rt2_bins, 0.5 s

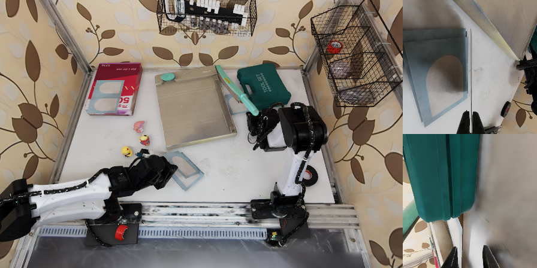R 411 -247 24, 84 24 -49, -47 -13 -87, 23. L 145 77 94, 49 -54 -69, 46 -51 72, 1. Camera -185 -30 919, 50 0 -87, -3 -100 -2

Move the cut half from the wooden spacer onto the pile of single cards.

0 148 134 127 128 123 127 193 122 132 107 128 128 128 255
